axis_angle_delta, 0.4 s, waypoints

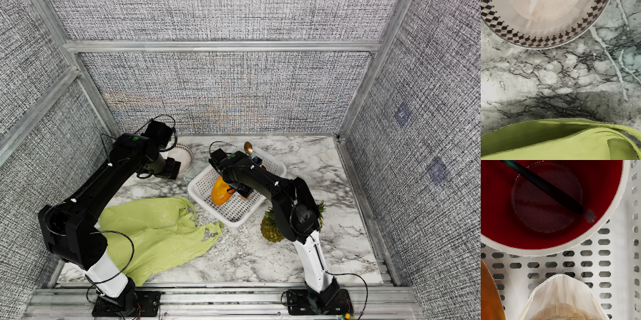R 383 -80 87, 33 -28 -90, -67 -74 -2, 50. L 373 219 206, 37 12 -92, -11 -98 -17, 88. Camera -125 -58 868, 64 0 -77, -1 -100 0

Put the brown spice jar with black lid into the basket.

right position: -0.2 -0.9 -1.1; rotation: -0.98 0.05 -0.18 3.1; gripper: 0.8
left position: 0.0 0.0 0.0; rotation: 0.60 0.70 0.38 0.1; gripper: 8.9
